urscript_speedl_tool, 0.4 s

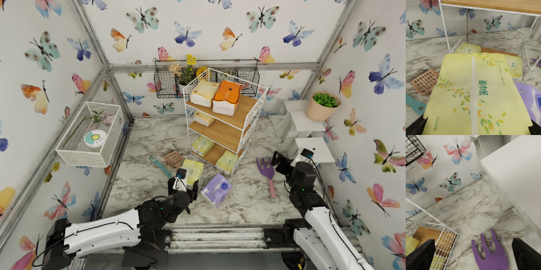R 373 682 418, 10 32 94, 88 41 -24, 89. L -70 693 319, 28 36 89, 96 -3 -29, 73. Camera 878, -1 77 63, 100 1 0

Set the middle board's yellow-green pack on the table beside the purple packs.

speedl(in_tool([0.000, 0.000, 0.000, 0.00, 0.00, 0.00]), a=5) # right
rq_move(0) # right
speedl(in_tool([-0.120, -0.010, -0.037, 0.22, 0.04, -0.20]), a=5) # left
rq_move(67) # left
